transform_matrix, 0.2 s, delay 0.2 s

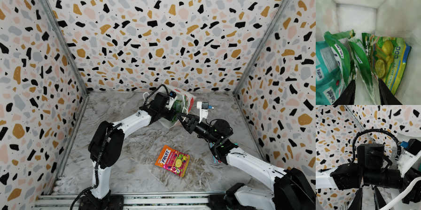R 304 -54 312, 58 81 11, 67 -39 -64, 19. L 438 -46 166, 52 -58 -63, -64 -75 17, 35. Camera -126 62 895, 64 -2 -76, -1 -100 2
right matrix: 0.475 0.665 0.576 0.304 -0.439 -0.389 0.810 -0.054 0.763 -0.638 0.107 0.312; gripper: 0.019
left matrix: 0.566 -0.640 0.520 0.438 -0.315 -0.750 -0.582 -0.046 0.762 0.166 -0.626 0.166; gripper: 0.035

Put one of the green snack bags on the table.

right matrix: 0.506 0.636 0.582 0.306 -0.453 -0.378 0.807 -0.054 0.734 -0.673 0.097 0.308; gripper: 0.016
left matrix: 0.543 -0.588 0.599 0.461 -0.283 -0.800 -0.529 -0.060 0.791 0.117 -0.601 0.149; gripper: 0.028
